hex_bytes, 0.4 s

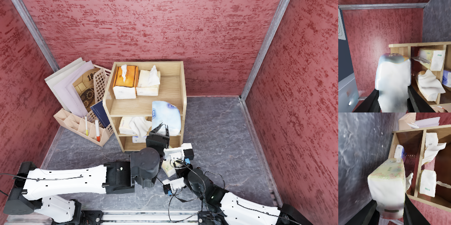R 29 794 346, -55 36 75, -21 -93 29, 40. L -18 517 355, 27 6 96, -3 100 -5, 41. Camera 905, 0 77 64, 100 0 0

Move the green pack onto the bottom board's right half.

7FB8197FD8077EC803A32788803A387B98418069DD
